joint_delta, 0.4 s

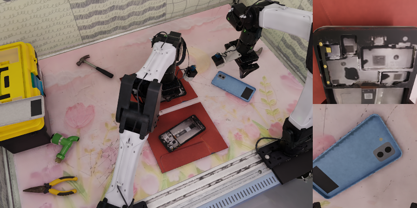R joints 2 104 78 -65 1 -84, 327 -292 88, -1 0 -100, 100 -7 -1, 90. L joints -42 140 125 -75 -2 51, 359 -9 42, 1 1 -100, -100 5 -1, 73. Camera -122 236 837, 47 -21 -86, -40 -92 0

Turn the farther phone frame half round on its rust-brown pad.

R500500500500500500501 L499526494521512512517
